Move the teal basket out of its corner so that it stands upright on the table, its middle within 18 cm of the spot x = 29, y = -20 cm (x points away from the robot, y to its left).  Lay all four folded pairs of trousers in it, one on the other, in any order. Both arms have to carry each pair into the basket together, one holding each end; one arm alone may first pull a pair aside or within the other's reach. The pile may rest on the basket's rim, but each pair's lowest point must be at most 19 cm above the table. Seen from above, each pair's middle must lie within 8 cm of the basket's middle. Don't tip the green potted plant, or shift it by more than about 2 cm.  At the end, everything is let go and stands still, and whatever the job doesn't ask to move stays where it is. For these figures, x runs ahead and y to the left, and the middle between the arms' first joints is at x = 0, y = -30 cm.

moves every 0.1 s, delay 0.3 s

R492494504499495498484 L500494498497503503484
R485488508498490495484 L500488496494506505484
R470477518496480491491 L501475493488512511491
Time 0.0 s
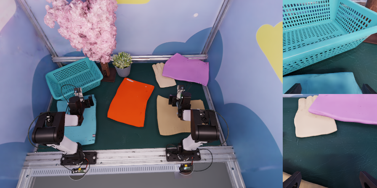C557 R566732395499554584600500501091 L406729391491543590599495513091

R457465526495471487500 L500465491483516515500
R450465527495467486500 L501466488475521519500
R449475522492466485500 L502478482468524521500
R444492518489467485500 L501494481462526523500
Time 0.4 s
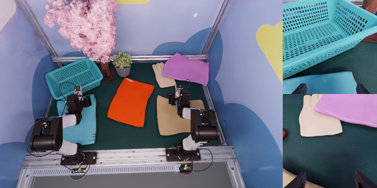C557 R562729398494557582599495511076 L406722391493546589600502508075

R439503520486467484500 L501504481459527524500
R431508524486465483500 L498511487458528524500
R427509527487463482500 L496515492459528524500
R426511528488463482500 L494517495461527523500
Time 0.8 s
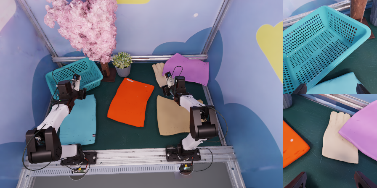C557 R546717409477560576589482541076 L405705394498561579596522486075

R427515526488463482500 L491516496463526523500
R435523519488465483500 L491515494467524521500
R444529513488468484500 L491515491470521520500
R458540504488474487500 L493517490473519517500
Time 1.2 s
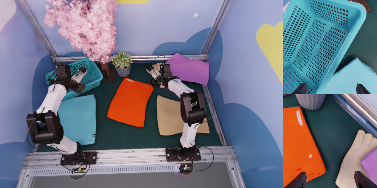C557 R522717423463571560565473571076 L403705399499583556582532453075

R466545500489480489500 L492519494476516515500
R476543495490485492500 L491522495479513512500
R482536495492489495500 L491524495482511511500
R489521494495492497500 L494517491486508507500
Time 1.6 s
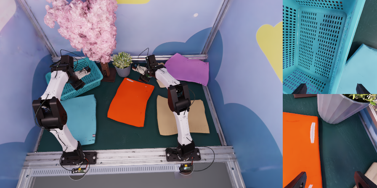C557 R503724432459579545538470587076 L400707403492593535565532431075

R493509494497495499500 L497509490490505505500
R494502495498496500500 L499502490494503503500
R494501496498497500500 L500500491495502502500
R494501495498497501500 L500501492495501501500
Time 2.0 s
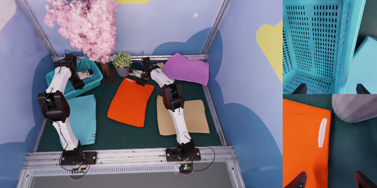C557 R499734432460584537529474592076 L398713405487596525556528422075

R494501495498497501500 L501501492495501501500
R494503495498497500500 L501501493496501500500
R496503496 L501502495
R497503498 L500503497
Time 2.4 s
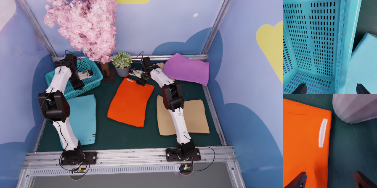C557 R499734432460584536528474592076 L398714404486596523554527420075

R500503499 L500502499
R501502500
hold
hold
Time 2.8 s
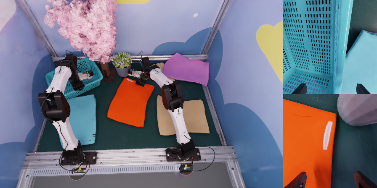C557 R497734431459585534525475593076 L398714403486597520553524419075

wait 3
R502510502500501500494 L500509501501500500494
R503520503500501500494 L500517502501500500494
R503527503500501500488 L501528501500501500488
R504533501499501500488 L501533501500501500488
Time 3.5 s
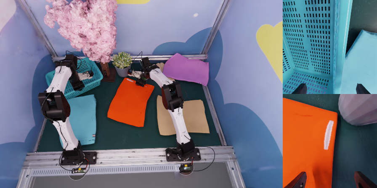C557 R497735431459585533525475594074 L398714403486597519553524419074

R503526500499501500488 L501529503501501500488
R503515500500501500488 L501525505502501500488
R504513500500502499488 L501516505502501500488
R505513499499502499488 L501510503502501500488
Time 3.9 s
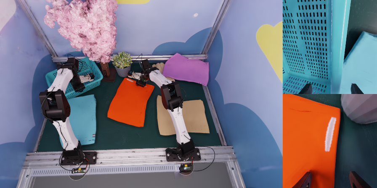C557 R497740431459585533525475594059 L398721402486597518553523418058

R505512499499502498488 L501506501501501500488
R506512499499502498488 L501506499500500500488
R505511498498502498488 L501505498500500500488
R505510498498502498488 L501505498499500500488
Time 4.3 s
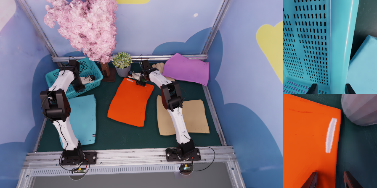C557 R496740431457584534525475593041 L398725404486597520552525418040

R505508498498502498488 L501504498499500500488
R505508497497501498488 L501502499500500500488
R504508495497501498489 L501501499500500500489
R503507495496500499491 L500501500500500500492
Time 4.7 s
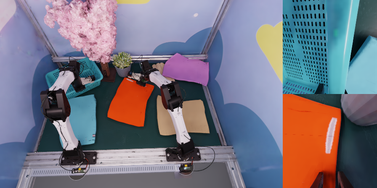C557 R496741432457583535525473593023 L398726403486597520552525418021

R503506494496500499493 L501500499500500500493
R502505494496500500494 L501500499500500500495
R502505494496500500495 L501500499500500500495
R502505494497500500495 L501500499500500500504
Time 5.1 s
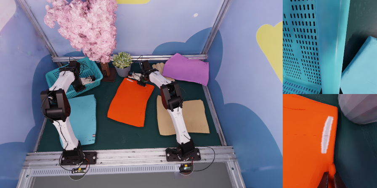C557 R497742433459583537526472592011 L398727403485597520552525418013

R502504495497500500504
R501504495497500499500
R501504495
R501504496
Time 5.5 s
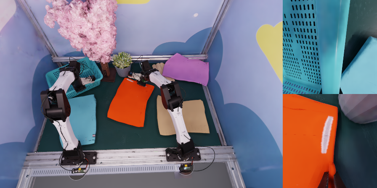C557 R497742433459583537526472592010 L398727404485597521552525418013

R501503497
R500503497
R500503497
R500503497
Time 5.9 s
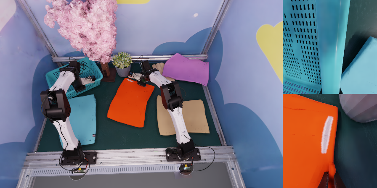C557 R497742432459584536527474593010 L398727404485597521552526418013

R500503498
R500503498
R499493497499498500490 L500500498499500499490
R497483496
R490478489500494500490 L500488499
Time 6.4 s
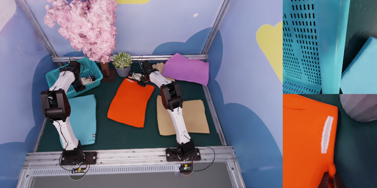C557 R497742432459584536527474593010 L398727404485597521552526418013

R482473485502490501490 L501477499
R474470472504488501490 L501463496
R468467456505486501490 L501453497
R471461442506490502490 L501456489503501501490
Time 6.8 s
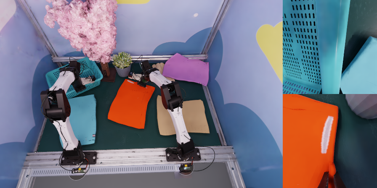C557 R498742430460586531526478594010 L398726403485597520552525418012

R475455441509495503490 L501462480505503501490
R487448450511505504490 L504471461505505501490
R496442461513514505490 L506476449506507501490
R502436470513521508490 L509480445508508502490
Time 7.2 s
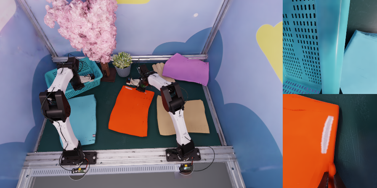C557 R495742412461589521518485597010 L399718399487598515551520417012

R504433474513525510490 L511482448510509501490
R506433476512529512490 L521484458511511501490
R507436475511531513490 L530485466511512501490
R510445472509533513490 L546487481510513501490
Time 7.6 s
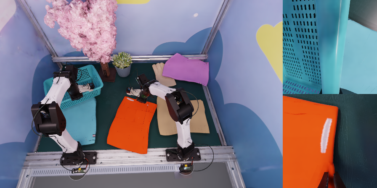C557 R500738388468593519527490596010 L403715376488599511547515413012

R512453469508534514490 L556489491509513500490
R514461469508535514490 L562490502508511500490
R514465470508535515490 L564492507507509500490
R514467471508535515490 L565491511508507500490
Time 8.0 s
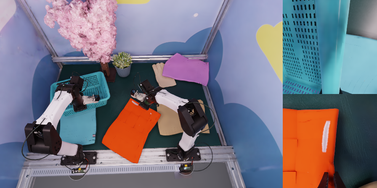C557 R507728373474593526552491585010 L417713360491598516531518407012

R513468472509536516490 L566490516508506500490
R512469472510536517490 L565490518509505499490
R512470472511537518490 L563491519510505499490
R512472471512538518490 L552499519509503498490
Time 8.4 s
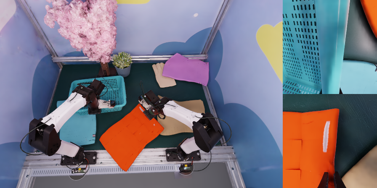C557 R517726356481594529576496565010 L440714357495599516513517402012

R512473471512539519490 L543506520509502498490
R510475473512538519490 L532516521510499497490
R509476474512537519490 L527522522510497497490
R505478482512533519490 L520522522510497497490
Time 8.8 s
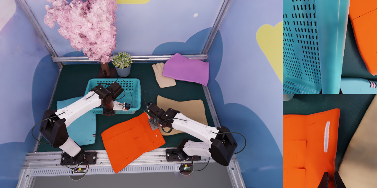C557 R525725340487593534592499539010 L459717356496599516501516401012

R502479487512530519490 L515520521509497497490
R497480500511523518490 L508513517507497498490
R492480509511517517490 L506508513504498499490
R488481514510512517490 L505505510502498499490
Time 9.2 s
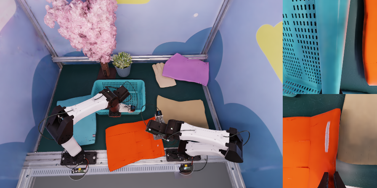C557 R530723326492591540599502515010 L465724359497598521501521402012

R484480515511508516490 L505504508
R482480515511505516490 L504503507
R481480515511504516490 L504503507
R482482514510503515490 L504502506
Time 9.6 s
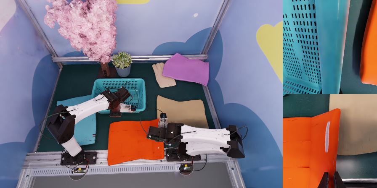C557 R533723324497591542600502502010 L466726361497597524502524403012

R483486511508502512490 L504501503
R485490508505501508490 L503500501
R488493505503500506490
R491494504502500504490
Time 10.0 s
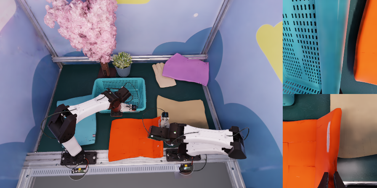C557 R533721325493589546600509499010 L466726362496597526503526403012

R494495503502500503490 L501499499
R496496502 L501500498
R498498501
hold
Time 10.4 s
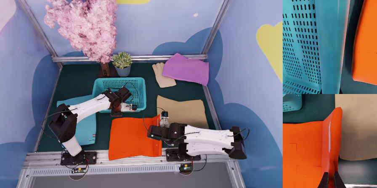C557 R530719327488586549599515498010 L467727363496597526504526403012

hold
hold
hold
hold
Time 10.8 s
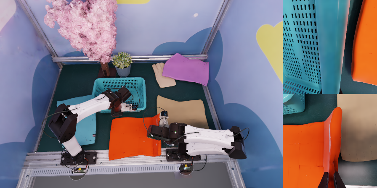C557 R529719327487586550599516498010 L467727363496597526504526403012

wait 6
L501500499500501499540
L501500499500500499540
L498499502501500501540
L494498506504499503514
L493498507505499504508
L493497508505499504500
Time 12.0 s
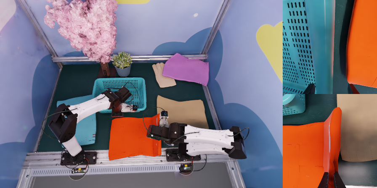C557 R529719327487586550599516498010 L469727361501598521503521402054

L494497507505499503500
L496497506504499502500
L498498504503499501500
L500497503
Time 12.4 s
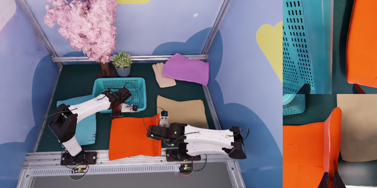C557 R529719327487585550599516498010 L468727361500598522503522402064

L501486502
L501474501
L501457499
L501446497
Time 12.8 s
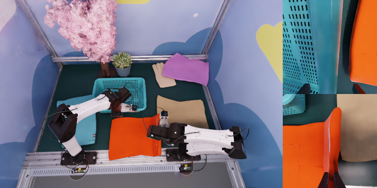C557 R529719327487585550599516498010 L467727362497597524503524403064

L498455491500496497500
L494470485498491496500
L490486477496481492500
L492492475497472487500
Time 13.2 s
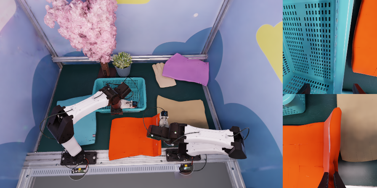C557 R529719327487585550599516498010 L468718363499596526504526404064

L493497469497465481500
L495500466498460477500
L498501466498457474500
L501500469499456473500
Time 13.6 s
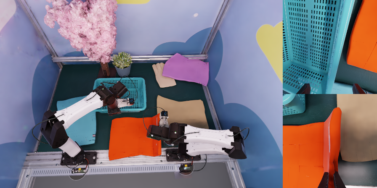C557 R529719327487585550599516498010 L464710358501596528522527406064

L502501472499455472500
L502504473499454472500
L502506476499455473500
L502506480500456474500
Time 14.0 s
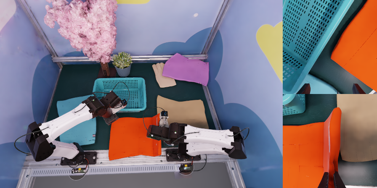C557 R529719327487585550599516498010 L460711346509595531560520423064

L502507487500460478500
L501507490500465481500
L498518485501467482500
L495528478501468483500
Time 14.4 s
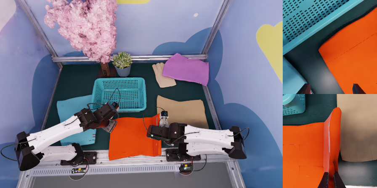C557 R529719327487585550599516498010 L459713337517592535585504448064

L494537477501470484500
L496538484502470484500
L499531492502473485500
L501523496503477486500
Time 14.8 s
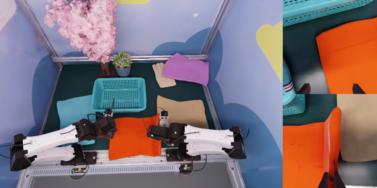C557 R529719327487585550599516498010 L458721328520589541597490476064

L504508502503483489500
L505501504503488492500
L504497505502492495500
L502499504502495498500
